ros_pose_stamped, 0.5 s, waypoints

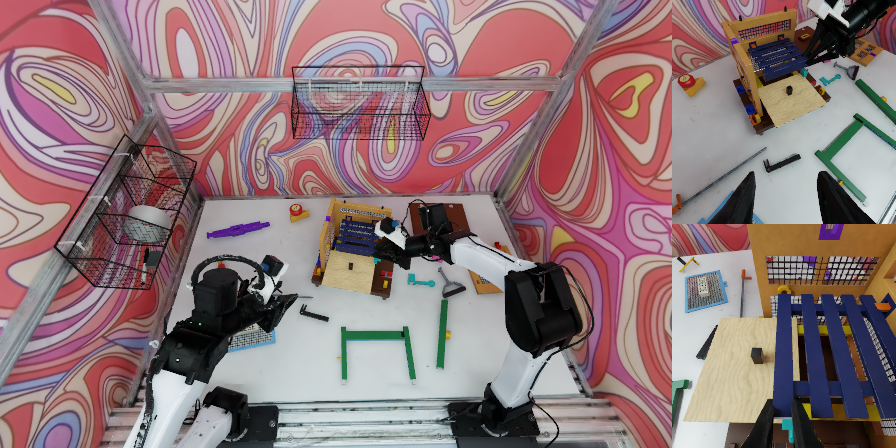R 389 -56 154, 19 84 -50, 98 -22 0, 14. L 217 173 259, 64 -56 -52, -65 -76 2, 42. Camera -119 63 905, 63 -1 -77, -2 -100 -1
right_pose: {position: {x: 0.3892, y: -0.0558, z: 0.1535}, orientation: {x: -0.677, y: -0.541, z: -0.390, w: 0.311}}
right_gripper: {position: 0.0136}
left_pose: {position: {x: 0.2170, y: 0.1732, z: 0.2589}, orientation: {x: 0.819, y: -0.296, z: 0.458, w: 0.178}}
left_gripper: {position: 0.0423}

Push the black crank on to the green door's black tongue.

right_pose: {position: {x: 0.3832, y: -0.0779, z: 0.1645}, orientation: {x: -0.679, y: -0.541, z: -0.386, w: 0.312}}
right_gripper: {position: 0.0286}
left_pose: {position: {x: 0.2275, y: 0.1721, z: 0.2312}, orientation: {x: 0.820, y: -0.380, z: 0.407, w: 0.134}}
left_gripper: {position: 0.0367}
